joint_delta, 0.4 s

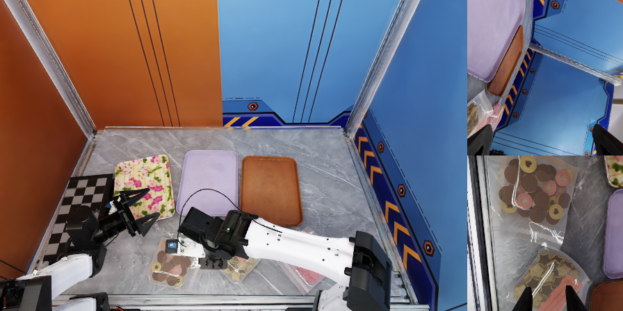R joints 67 88 73 -54 5 -27, 148 14 150, 22 30 -93, 97 2 24, 31. L joints 6 69 12 49 57 -104, 285 190 167, 62 -78 -7, 31 16 94, 94. Camera -128 -62 881, 64 0 -77, 0 -100 -1

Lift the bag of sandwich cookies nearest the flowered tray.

R731517384603789709499 L500499500500500500500
